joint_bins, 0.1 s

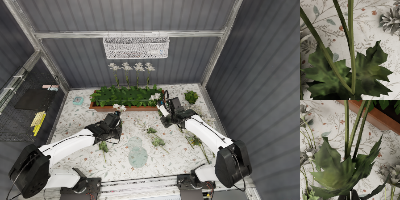R joints 23 79 57 -35 -4 -10, 317 -150 146, 46 29 -84, 57 -82 3, 5. L joints -37 78 44 -25 -10 -17, 277 135 89, 50 -16 -85, -30 -95 0, 5. Camera -123 -39 880, 63 -3 -78, -3 -100 2

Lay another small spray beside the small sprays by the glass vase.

130 134 126 123 128 123 6 128 138 136 116 133 125 7
